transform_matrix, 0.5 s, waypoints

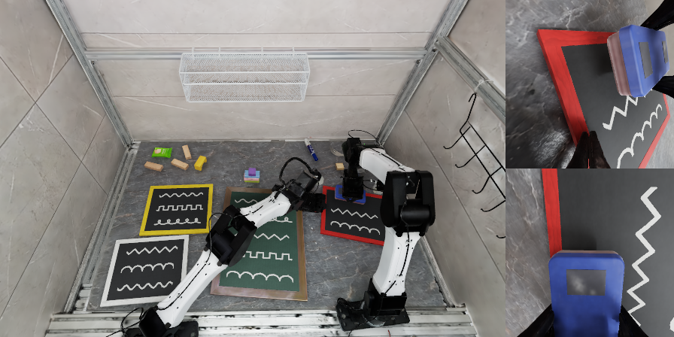R 395 -366 52, 2 -18 -98, -95 31 -7, 54. L 368 -259 21, 10 -74 -66, -51 -61 61, 0. Camera -111 69 898, 62 -7 -78, -11 -99 1
right matrix: -0.315 -0.949 0.016 0.395 -0.935 0.307 -0.178 -0.366 0.164 -0.071 -0.984 0.052; gripper: 0.054
left matrix: 0.857 -0.505 0.097 0.368 -0.275 -0.610 -0.743 -0.259 0.435 0.610 -0.662 0.021; gripper: 0.000

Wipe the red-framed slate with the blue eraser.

right matrix: -0.323 -0.943 0.080 0.341 -0.932 0.302 -0.201 -0.407 0.165 -0.140 -0.976 0.075; gripper: 0.038
left matrix: 0.868 -0.488 0.088 0.364 -0.285 -0.636 -0.717 -0.254 0.406 0.598 -0.691 0.008
